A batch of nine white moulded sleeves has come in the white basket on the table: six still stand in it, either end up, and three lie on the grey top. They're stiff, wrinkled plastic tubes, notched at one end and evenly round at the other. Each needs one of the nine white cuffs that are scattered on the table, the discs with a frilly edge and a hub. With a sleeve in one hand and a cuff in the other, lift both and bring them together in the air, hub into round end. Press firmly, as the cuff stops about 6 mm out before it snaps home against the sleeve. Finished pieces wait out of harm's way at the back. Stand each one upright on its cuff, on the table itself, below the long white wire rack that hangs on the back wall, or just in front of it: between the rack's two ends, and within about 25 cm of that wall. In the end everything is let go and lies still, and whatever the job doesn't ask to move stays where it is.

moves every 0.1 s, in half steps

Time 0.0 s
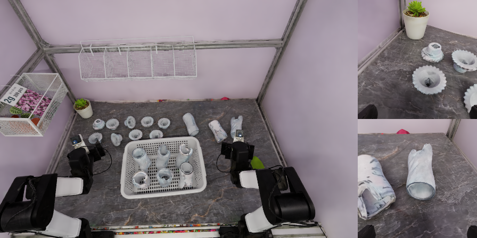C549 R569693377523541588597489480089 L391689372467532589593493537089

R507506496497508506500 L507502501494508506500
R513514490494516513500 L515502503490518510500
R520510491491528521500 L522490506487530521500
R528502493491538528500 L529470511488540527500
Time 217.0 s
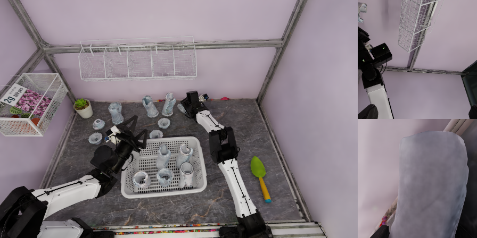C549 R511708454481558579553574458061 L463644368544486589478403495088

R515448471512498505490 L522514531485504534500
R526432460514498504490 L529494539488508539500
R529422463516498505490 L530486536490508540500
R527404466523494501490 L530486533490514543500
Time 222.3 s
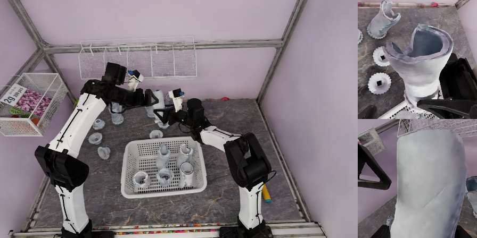C549 R476654398412509547546543578060 L468641394558569543581451469088

L494476531519468496500
L493464529525456495500
L497444515530456492500
L508422507538460490500
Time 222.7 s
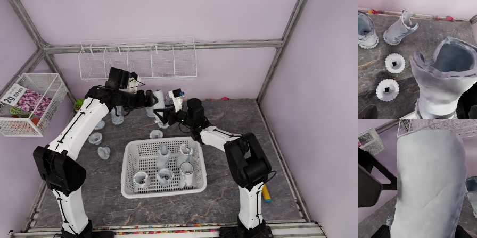C549 R476654398412509547546543578060 L467644398548568555587454482088

L517432502537480488500
L523452501534496490500
L523482503521514493500
L523500503512524493500
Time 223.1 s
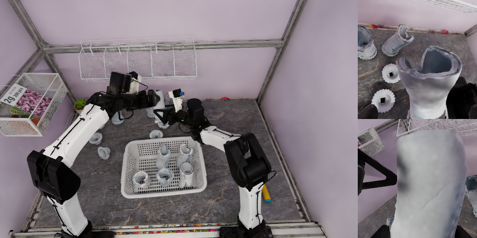C549 R476655398412510547546543578060 L469642398548561563586454478088

L525502511510524494500
R500496500 L527518519507518496500
R500496500 L529530527504512495500
R501496502 L531530526502508496500
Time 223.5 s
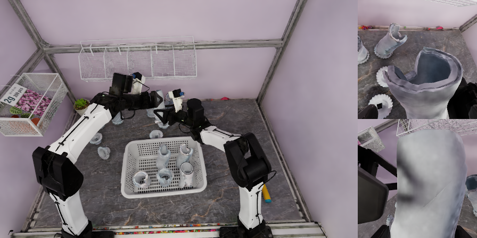C549 R476655398412510547546543577060 L472646401553560560584454472088

R501496502 L528514521504506495500
R500496500 L528500516507506496500
R500496500 L527492515509506495500
R500496500 L526488513509506495500
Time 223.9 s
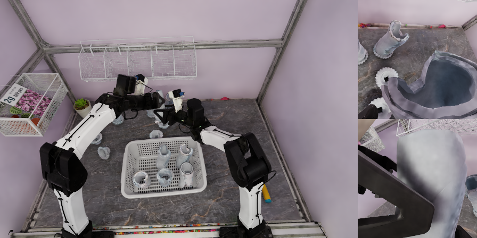C549 R476655398412510547546543577060 L473650403553561559584454472088

L525492511509506495500
R500496500 L526494509506508494500
L526496506506508494500
L528498505504508495500
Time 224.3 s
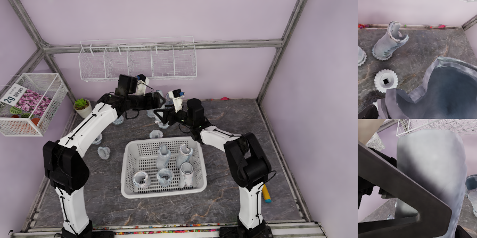C549 R476655398412510547546543577060 L474651405554561559584453472088

L525494504505506497500
L522490502507506496500
L522486499507506496500
L520486498507506496500
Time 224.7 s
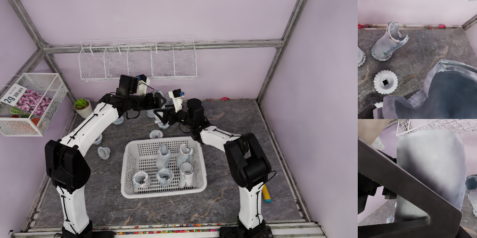C549 R476655398412510547546543577060 L475652406554561559584454471088

L519486496504504495460
L519486496504504495460
R500494500 L512490498503502498460
R500494500 L503494501502500499460
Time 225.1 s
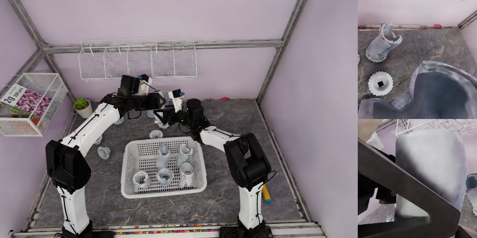C549 R476655398412511547547544577060 L477651405556559558582453469060

R500494500 L499494503502500499460
R500494500 L499494503502500499460
R500494500 L499494503
R500494500 L501494502
R500494500 L501494502
R500494500 L501494502
R500494500 L501496502
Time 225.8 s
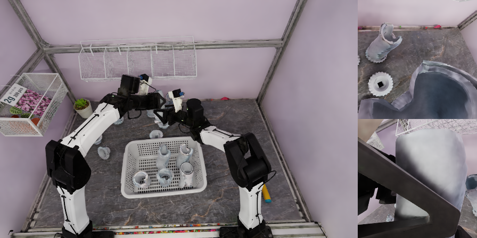C549 R476655398412510547547543577060 L477651405556559558582453468060

R499496498
hold
hold
R499498498501498502531
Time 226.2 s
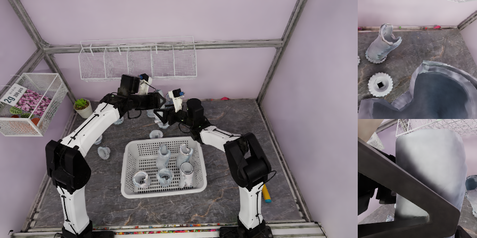C549 R476655398412510547547543577061 L477651405556559558582453468060

R499498498501498502531
R499500498500498500526
R500510500
R502516499492500498500
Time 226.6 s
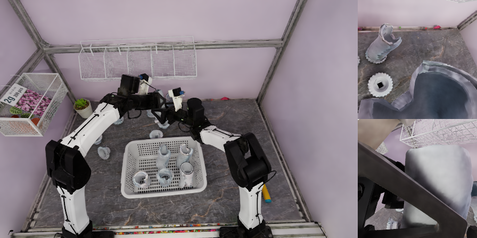C549 R475652398412507547545541579088 L477650405556559558582453468060

R502518499492502498500
R502518499492500498500
R502518499494500497500
R515512489492498498500 L499498503502500499490
R526506481493498499500 L498496505504498500490
R552498470487500505500 L494490510510494501490
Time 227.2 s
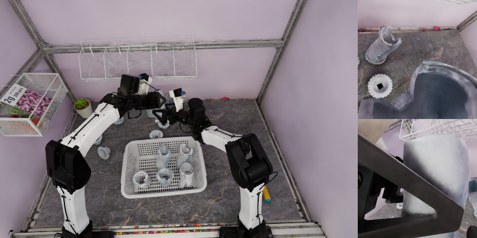C549 R477653396412509546545543578088 L477650406556558559582453468060

R572492464483502510500 L489484513518490504490
R559494471484502509500 L486488512516490505490
R549490481477506516500 L473478509526482509490
R541492488466508521500 L463452507536478512490
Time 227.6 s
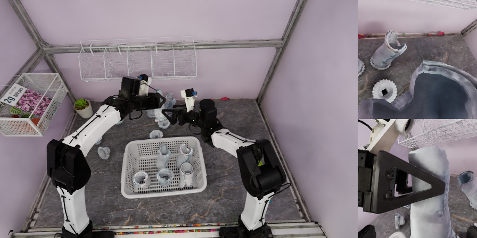C549 R488650393413508548545553572088 L476653408552556565585457469060

R543496491457510526500 L451434507546472516490
R548492496453514531500 L445412508553470516490
R549488497452514534500 L440402511556468517490
R545488495452514534500 L434406514554466518490
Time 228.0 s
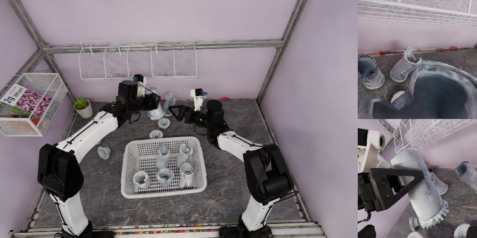C549 R495648392415507552540573555088 L469648410539546579591469473060

R545488498452516534500 L426424519549464518490
R545488498455516535500 L419444519546462520490
R545490498455516535500 L411472518537464520490
R546494499454516533500 L408490520532464521490
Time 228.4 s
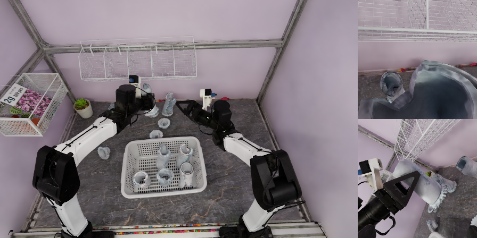C549 R501644391418505557530588536088 L461648413524536590597482481060

R533500502465514524500 L421482515527472515490
R529502502467514523500 L426492515521476513490
R529508502467514523500 L433506515518480511490
R531512503466514521500 L436526513513482511490
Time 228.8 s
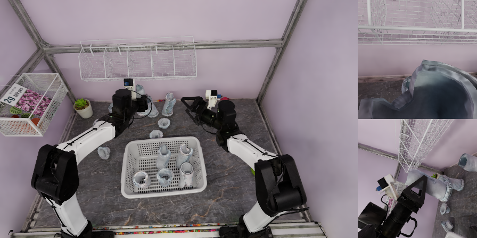C549 R505641391420503560520596522088 L452651416514530594599489489060

R534510504466514521500 L436548513507482512490
R533506502467514523500 L440564516504484511490
R533506502467514523500 L444578515501486511490
R535508501465514524500 L449588515499488510490
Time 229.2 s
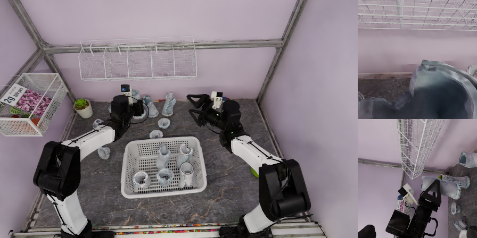C549 R510638390423503564510599508088 L445661418508530595600493494060

R536508503465514524500 L452586516497488511490
R533510502467514523500 L456572516499490510490
R534508504468514525500 L465564520499492507490
R538506502466514526500 L472560523498492505490
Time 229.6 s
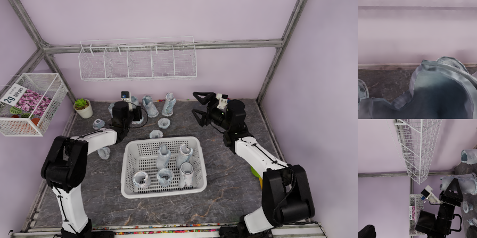C549 R514636390426502568498600494088 L441674421504534594600496497060

R530512504474512519500 L479540516500494504490
R523512503482510513500 L485534522500494504490
R514514501490508506500 L488518527504496502490
R513516502492506502500 L489508529507496501490
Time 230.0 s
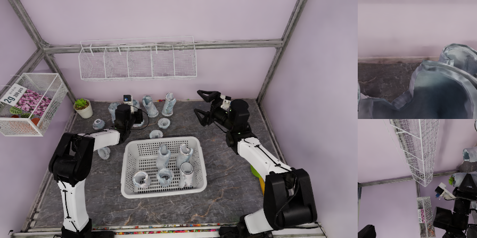C549 R517634390428502570490599487088 L440683424503536593600497498060

R511516503494506501500 L487510526505496502490
R509518504496506500500 L487508521504496502490
R507518505496504500500 L488506523504496502490
R507518505 L489504520505496502490
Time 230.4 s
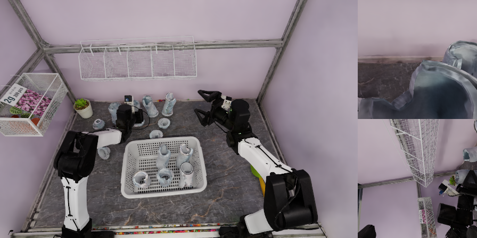C549 R518634390429502570490599487088 L440686427503536593600497498060

R507518505 L488504519505496502490
R506516503 L486500512504496502490
R504512502 L488500511
R502506503 L489498513
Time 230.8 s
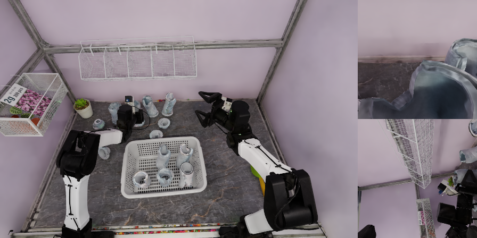C549 R518636390430503571490598485088 L440688428502536593600497499060

L487500514
L487500510
L486498508
L487494505
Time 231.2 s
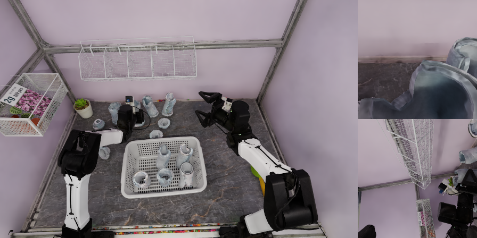C549 R519636390430504571490598485088 L440689429502536593600498499060

L490492506
L489492504
L489494504
L489494504
L493496504
L497498502
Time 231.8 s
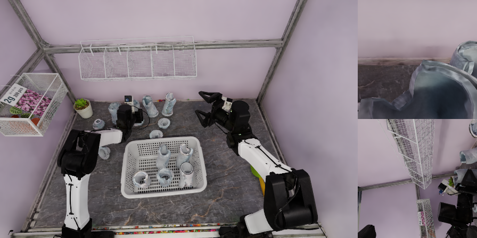C549 R519636390430503571490598485088 L439688429501535594600498499060

hold
hold
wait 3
L500510500499498498490
L501520502498498497490
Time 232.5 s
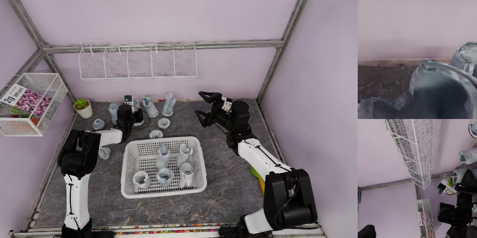C549 R518636390430503571490598485088 L439688429501535594600498499060

L501526502
L503526501
L501518502
L501512502
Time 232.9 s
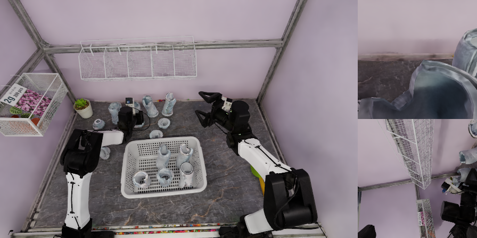C549 R518636390430503571490598485088 L439693430501536593600499499060

L502514499
L502516499
L501514497498500497490
L500514496
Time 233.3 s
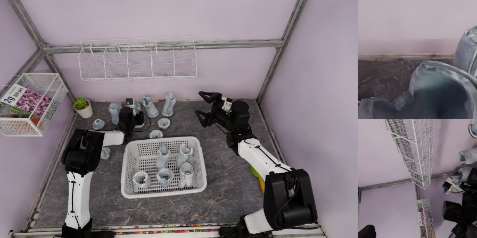C549 R518636390430503571490598485088 L439694430501535594600498499060

L500512496496500498524
L500510496496500498524
L500510496496500498522
L499514494
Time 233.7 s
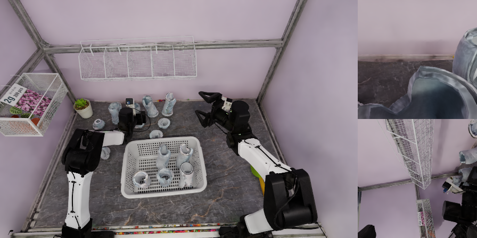C549 R518636390430503571490598485088 L439693430501534594600498499083

L501514493
L501514493
L501514493
L499514494
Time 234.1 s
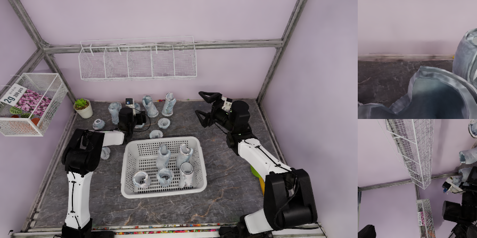C549 R518636390430503571490598485088 L439693430501534594600497500083

L499514494
L499514494
L499512494
L500510496
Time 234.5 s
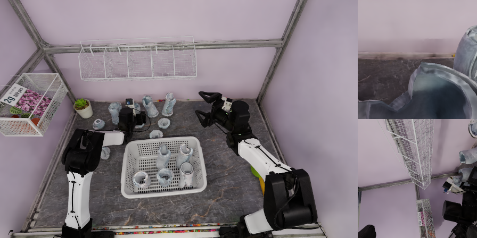C549 R518636390430503571490598485088 L439694430501536593600497500083

L498508497
L499504498
hold
hold
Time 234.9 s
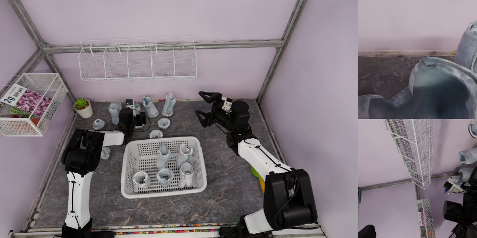C549 R518636390430503571490598485088 L439695429501537593600497500083

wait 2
L498492488502500499506
L495484475502500499506
L496464452501500502500
L497424442507500501500
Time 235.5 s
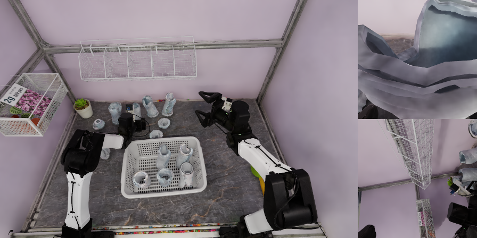C549 R518636390430503571490598485088 L437702423500544590600499500088

L502394446513500499500
L515372441514504501500
L525378431510508506500
L540380417505512509500
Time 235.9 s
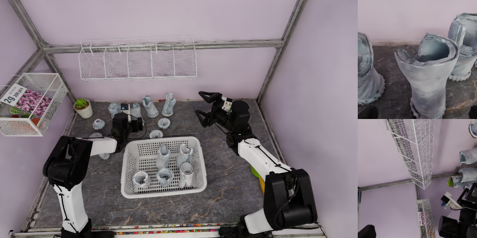C549 R518636390430503571490598485088 L437687412502540591600499498088

L548378415504514511500
L548378418505514513500
L542384416503512514500
L540390416502512515500
